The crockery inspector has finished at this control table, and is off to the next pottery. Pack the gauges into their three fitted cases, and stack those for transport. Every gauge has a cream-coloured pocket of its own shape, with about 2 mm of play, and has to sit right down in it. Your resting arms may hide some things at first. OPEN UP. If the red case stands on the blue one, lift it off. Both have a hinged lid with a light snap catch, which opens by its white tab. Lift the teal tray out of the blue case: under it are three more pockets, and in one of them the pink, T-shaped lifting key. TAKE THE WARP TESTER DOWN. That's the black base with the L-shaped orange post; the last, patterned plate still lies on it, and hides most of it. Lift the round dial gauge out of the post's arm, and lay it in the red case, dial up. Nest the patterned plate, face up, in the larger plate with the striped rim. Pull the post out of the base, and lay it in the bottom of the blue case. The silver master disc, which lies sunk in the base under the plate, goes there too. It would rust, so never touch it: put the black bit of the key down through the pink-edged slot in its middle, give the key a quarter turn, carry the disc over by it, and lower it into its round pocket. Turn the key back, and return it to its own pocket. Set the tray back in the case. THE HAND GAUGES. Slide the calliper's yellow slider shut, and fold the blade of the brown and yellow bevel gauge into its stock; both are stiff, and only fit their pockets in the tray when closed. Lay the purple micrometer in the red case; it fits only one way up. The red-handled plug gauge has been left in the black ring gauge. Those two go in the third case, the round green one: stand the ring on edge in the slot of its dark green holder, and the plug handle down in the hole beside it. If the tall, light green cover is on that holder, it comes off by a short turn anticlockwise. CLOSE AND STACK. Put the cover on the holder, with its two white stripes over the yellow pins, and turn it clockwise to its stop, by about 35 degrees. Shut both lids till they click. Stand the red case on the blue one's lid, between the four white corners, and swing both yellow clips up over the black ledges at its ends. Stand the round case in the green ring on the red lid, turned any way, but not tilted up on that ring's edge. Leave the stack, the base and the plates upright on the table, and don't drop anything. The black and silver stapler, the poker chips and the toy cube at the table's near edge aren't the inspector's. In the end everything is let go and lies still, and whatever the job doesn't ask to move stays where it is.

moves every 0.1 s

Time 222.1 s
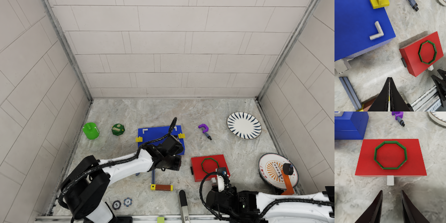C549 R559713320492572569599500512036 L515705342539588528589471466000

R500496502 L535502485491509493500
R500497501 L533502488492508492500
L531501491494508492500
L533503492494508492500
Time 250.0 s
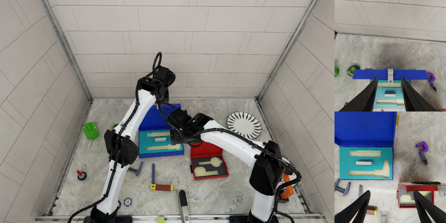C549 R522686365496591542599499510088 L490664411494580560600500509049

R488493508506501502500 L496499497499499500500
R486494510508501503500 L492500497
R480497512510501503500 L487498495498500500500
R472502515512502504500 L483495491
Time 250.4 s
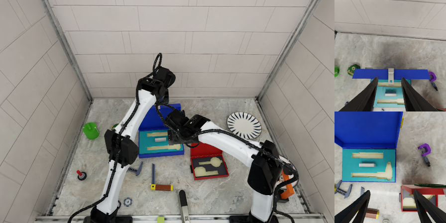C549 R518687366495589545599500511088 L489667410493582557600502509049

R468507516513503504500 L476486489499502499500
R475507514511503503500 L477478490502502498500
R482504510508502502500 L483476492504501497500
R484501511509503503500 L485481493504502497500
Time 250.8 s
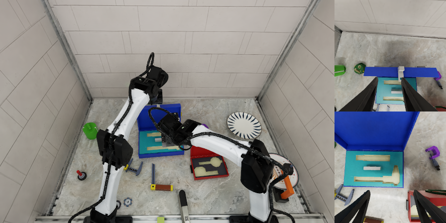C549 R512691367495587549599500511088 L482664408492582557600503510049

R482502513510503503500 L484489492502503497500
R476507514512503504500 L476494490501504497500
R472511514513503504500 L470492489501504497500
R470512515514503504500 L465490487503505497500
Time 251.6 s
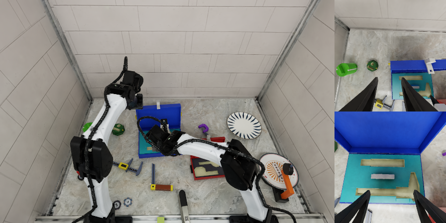C549 R499704371495580560599498511088 L459666401495583555600502506049

R477503510510502504500 L466501485501507498500
R481498510509502504500 L476500487501507498500
R484491510508502504500 L477500487501506498500
R487485510508503505500 L479500487501505498500
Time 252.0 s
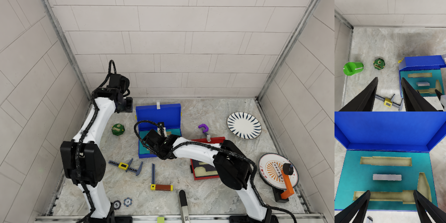C549 R497709371495579561599497512088 L448668398496584553600503503049

R489482510507503505500 L478502485501504498500
R490483509507503505500 L483500487501503498500
R491485508506502504500 L488498489502503498500
R492486507506502504500 L491497491502502498500
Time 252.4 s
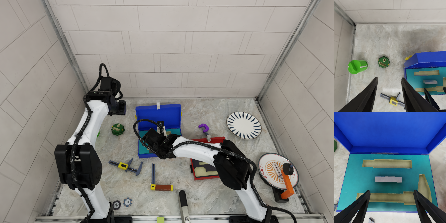C549 R495707372494577563599498511088 L441670395496585552600503502049

R492488506505502503500 L491498490
R495492504504502502500 L491498491
R497495502 L493498491501501498500
L495497492
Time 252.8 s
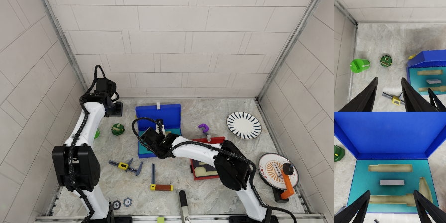C549 R494704374493574567600501509088 L438671394496585552600503503049

R501502500 L495498492501501497500
R501502500 L495498491
L496498491501500497500
L499496492
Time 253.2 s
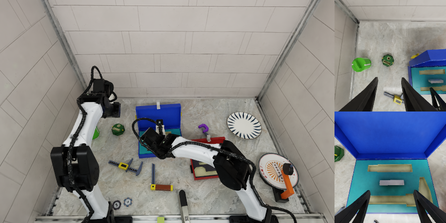C549 R494704374494574567600500509088 L435672393496586551600503504049

L502496493
L503496494
L503496494
L503496494
L503496494
L502496495
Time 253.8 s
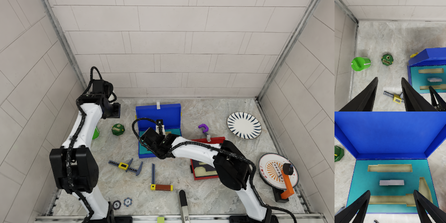C549 R494704374494574567600500509088 L436671392497585552600502503049

L501497498
hold
hold
L500502500
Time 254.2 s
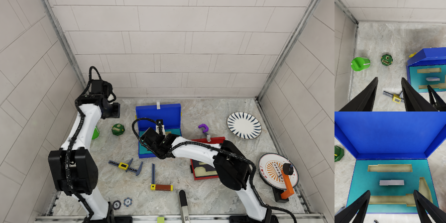C549 R494704374494574567600500509088 L436670392498585553600500503049

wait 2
R500505505
R499508510500499501500
R498511513
R497508512
R497507510
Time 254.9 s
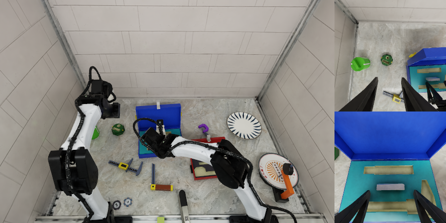C549 R494708376495574567600499508088 L436670392498585553600500503049

R496505508
R495504507500499502500
R495505507
R496506508499499501500
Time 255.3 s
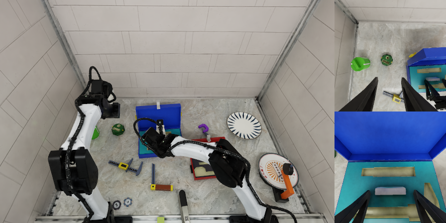C549 R494710378495574567600499508088 L436670392498585553600500503049

R497505508
R497502506
R496500504
R495499502
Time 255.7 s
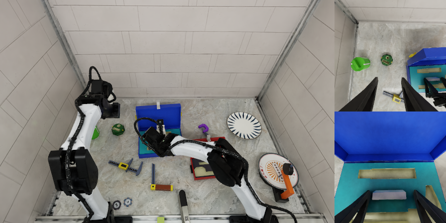C549 R494711379495575566600499508088 L436670392498585553600500503049

R495499502
R496499502
R496499502
R496499501
R498499501
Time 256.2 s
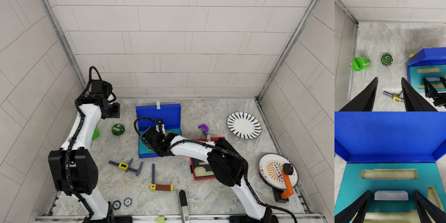C549 R493711379494575566600500509088 L436670392498585553600500503049

hold
hold
hold
hold
hold
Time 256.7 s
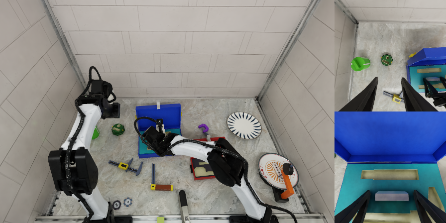C549 R493711379493575566600501509088 L436670392498585553600500503049

R500500500500500500462
R500500500500500500462
R500500500500500500480
R500500500500500500491
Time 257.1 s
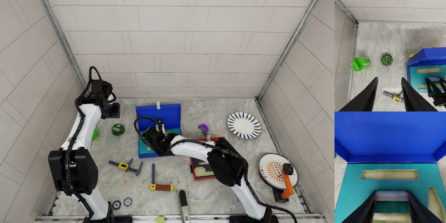C549 R493711379493575566600501509060 L436670392498585553600500503049

R500500500500500500491
R500500500500500500491
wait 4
R502493499499500499490
R503486497499500498490
R504479497
R503473498
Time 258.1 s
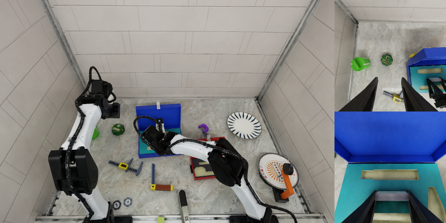C549 R493710379494576565600499510060 L436671392498585553600500503049

R507463495498500497490
R510454493496499495490
R514443491496497495490
R518437489496495496490
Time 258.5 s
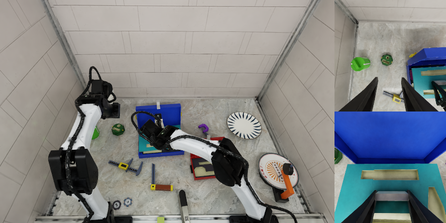C549 R494701379496578562599496511060 L436671392498585553600500503049

R524436487496493498490
R526432487497491500490
R532433488497489503490
R537437489497486504490
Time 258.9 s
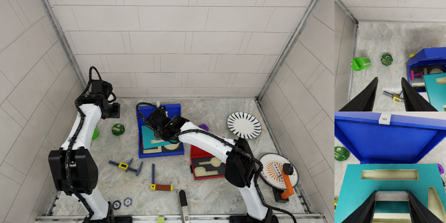C549 R501685377491581558598497519060 L436671392498585553600500503049

R543451492495486504490
R547466494493486502490
R536480494494488501490
R534488496493487500490
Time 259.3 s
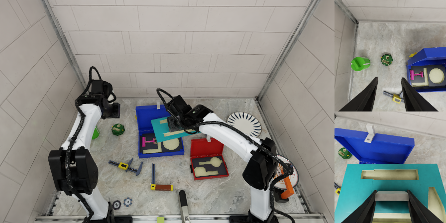C549 R515675380483583553596501528060 L436671392498585553600500503049

R535488497493486501490
R529486496494487502490
R534483499495484504490
R534482499495481506490
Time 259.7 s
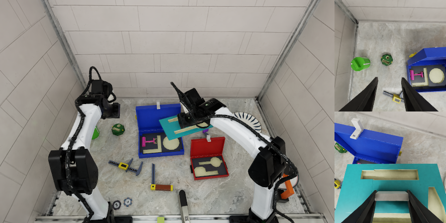C549 R525674383478586546593504537060 L436671392498585553600500503049

R527485496496481506490
R528488498495481508490
R527491499495479510490
R521492497495481510490
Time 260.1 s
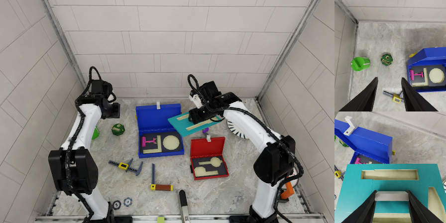C549 R537674388467587537587512548060 L436671392498585553600500503049

R522494503495485509490
R520497508495488508490
R515499510495489508490
R515506514494492507490
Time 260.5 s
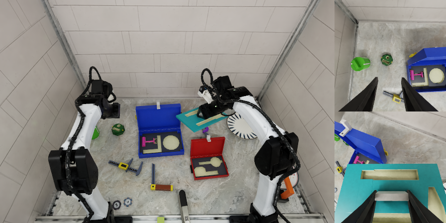C549 R547674394460586532583519553060 L436671392498585553600500503049

R517509517493495506490
R513507516494496505490
R511507518495497505490
R510508519495498504490
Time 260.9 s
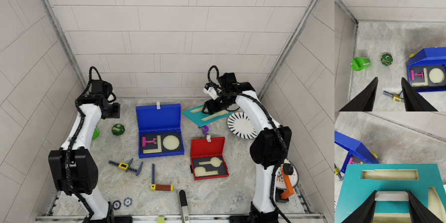C549 R554678404458586530583522552060 L436671392498585553600500503049

R506506514496498504490
R502506511497499504490
R501506509498499504490
R499504511499499504490
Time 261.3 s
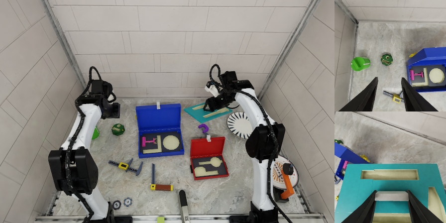C549 R557681410459586530583522551060 L436671392498585553600500503049

R499506513499499504490
R500511519500500503490
R499516525502501503490
R497515522502501502490
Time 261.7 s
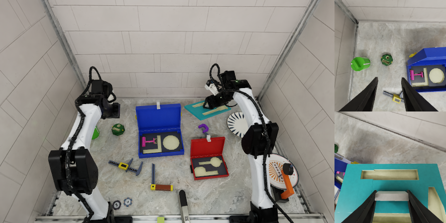C549 R559686419459585533584522550060 L436671392498585553600500503049

R494512517503500502490
R492505514505500502490
R490505520509501501490
R489511527511502500490
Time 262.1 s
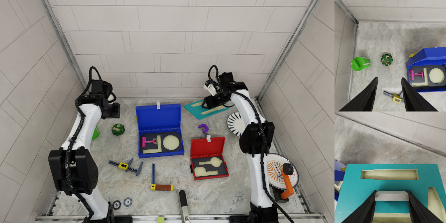C549 R558691424459583537584519550060 L436671392498585553600500503049

R486515524511503500490
R482516520510502500490
R481517515509502499490
R482509515511502499490
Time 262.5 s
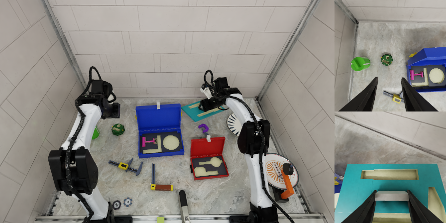C549 R556699428462582542585515550060 L436671392498585553600500503049

R478508522517503499490
R474508527523504499490
R477496525522504500490
R476490520520503500490
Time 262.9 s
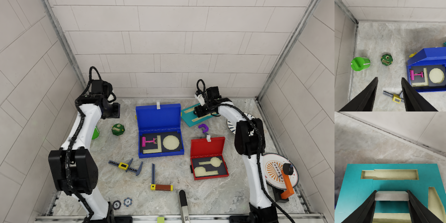C549 R549713432466579551587505550060 L436671392498585553600500503049

R479485517519502501490
R484490511515502501490
R488494502508501501490
R490489501505500502490
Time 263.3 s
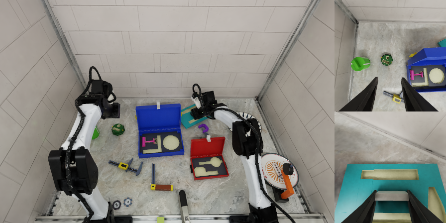C549 R546717433468576557587499550060 L436671392498585553600500503049

R491488499503500503490
R492489498502500503490
R493493497
R492495497
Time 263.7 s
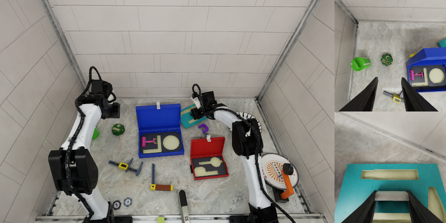C549 R546717433468576557587500550060 L436671392498585553600500503049

R492494498502499502490
R493495498
R493497497
R493500497
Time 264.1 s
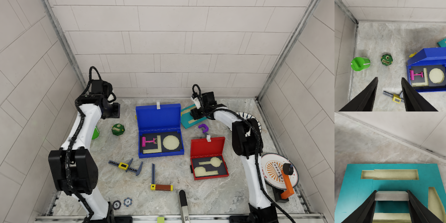C549 R546718433468575557587500549060 L436671392498585553600500503049

R493503496501499502490
R493503496
R494503495
R494503495
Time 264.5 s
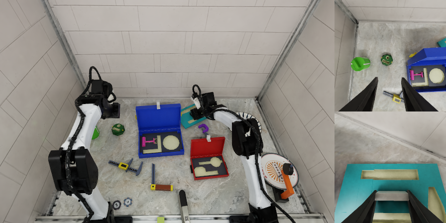C549 R545718434467574558587500550060 L436671392498585553600500503049

R494503495
R495503495
R495502495
R495502495
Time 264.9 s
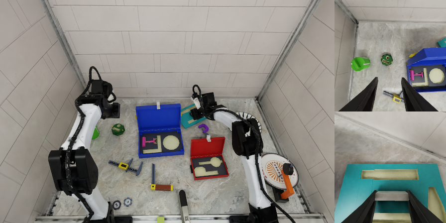C549 R545718434466574558587501549060 L436671392498585553600500503049

R496502495
R496503495
R499501498500500500490
R503499502501501501490
R503499502500501500517
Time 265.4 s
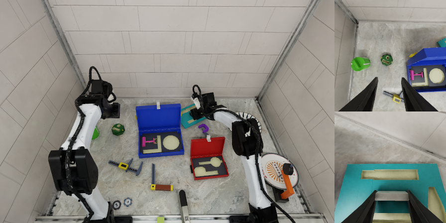C549 R545718434466573559587501549062 L436671392498585553600500503049

R503500501500501500517
R505493497499501500513
R506486494
R508475489498500499500
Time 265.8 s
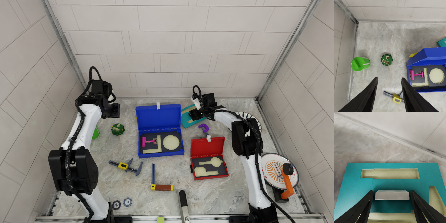C549 R545718433466574558587501549076 L436671392498585553600500503049

R510461486
R520458478495497494500
R528458473492493489500
R527467476492493490500
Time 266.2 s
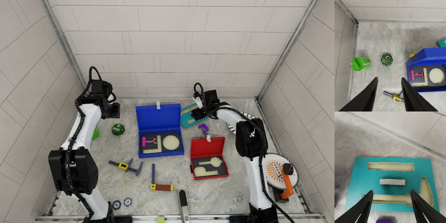C549 R549712428469579553585499553076 L436671392498585553600500503049

R532472474491492488500
R534472471491491487500
R534468469492491486500
R536460470493491485500
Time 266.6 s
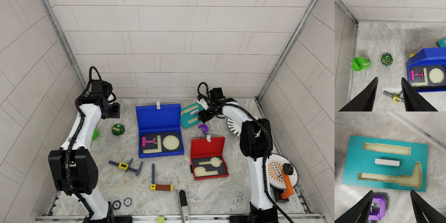C549 R558711420475588541580495559076 L436671392498585553600500503049

R537458469494491485500
R538460467493490484500
R540465462492490484500
R541468460491490483500
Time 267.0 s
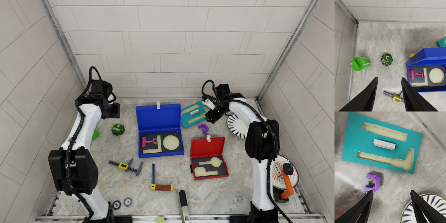C549 R568704413485593534574488567076 L436671392498585553600500503049

R540470459491491483500
R540473456491491483500
R540476453490491483500
R539481451488491483500
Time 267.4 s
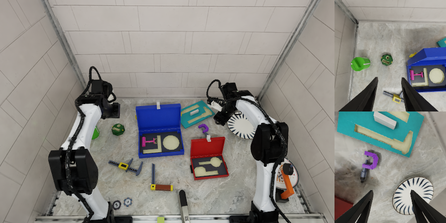C549 R579698404496596527565482573076 L436671392498585553600500503049

R539483451488491482496
R539485449487491482500
R538485449487491482500
R538484449487491483500
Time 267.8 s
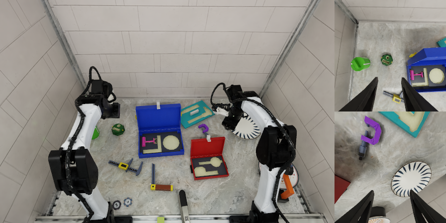C549 R588695393510598519556479580073 L436671392498585553600500503049

R537484448488491482500
R535485449488492483500
R535486449487492483500
R535485449487492483500
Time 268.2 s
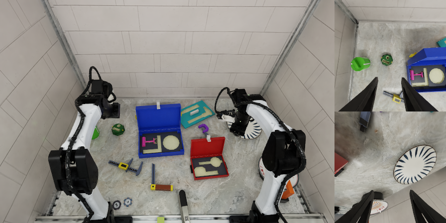C549 R597693382523597513546478586073 L436671392498585553600500503049

R534487450487493483500
R534487448486492482500
R534486447486492482500
R534486448486492482500
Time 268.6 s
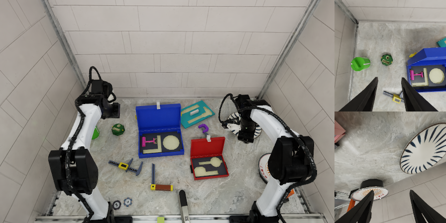C549 R605692371536593507536479591073 L436671392498585553600500503049

R534485447486492482500
R534485446486492482500
R532486447485492482500
R532486447485492482500
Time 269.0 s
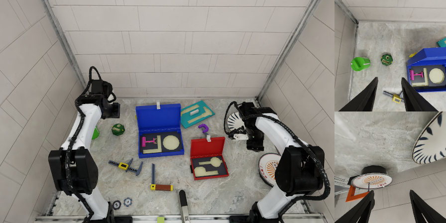C549 R612690358549587503526482595073 L436671392498585553600500503049

R532486447484492481500
R531486447484492481500
R530485449485493482500
R527486453485493484500
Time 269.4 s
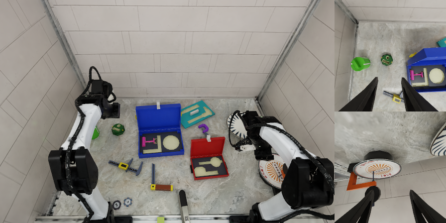C549 R619688346561580500518487598073 L436671392498585553600500503049

R524487458486494485500
R519488465487495488500
R516490469489497490500
R514491471490498491500
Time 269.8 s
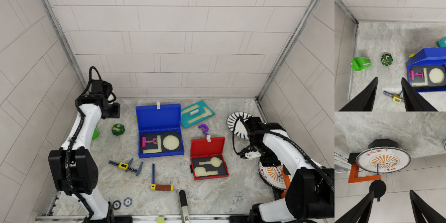C549 R623687340567574498513491599073 L436671392498585553600500503049

R512493471490498492500
R511493473491498493500
R511493475491499494500
R510493476491499494500
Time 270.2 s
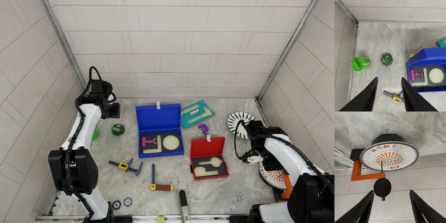C549 R625686336569572498511493599073 L436671392498585553600500503049

R510493477491499494500
R509494477491499494500
R508494480492499495500
R507493483493500496500
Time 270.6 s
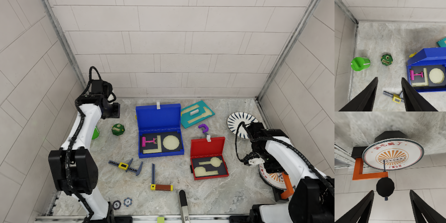C549 R625686334570571497510494599073 L436671392498585553600500503049

R507493484493500496500
R507494485493500496500
R506494485493500496500
R505495486493500496500
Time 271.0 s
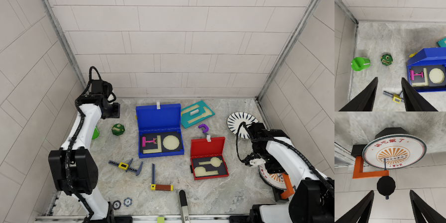C549 R626686333571570497511494599073 L436671392498585553600500503049

R503496488493500497500
R502498491495500499500
R501499494497500500500
R500500497
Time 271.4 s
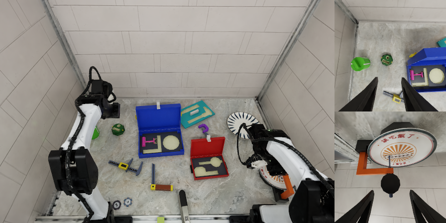C549 R627685330573568493510499599073 L436671392498585553600500503049

hold
hold
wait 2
R505505501498497500500
R510508501495495500500
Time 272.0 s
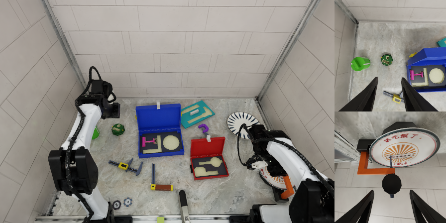C549 R628685329573568492510502600073 L436671392498585553600500503049

R510507502496495500500
R509506506500497499500
R508505508503498499500
R508506507504500499500
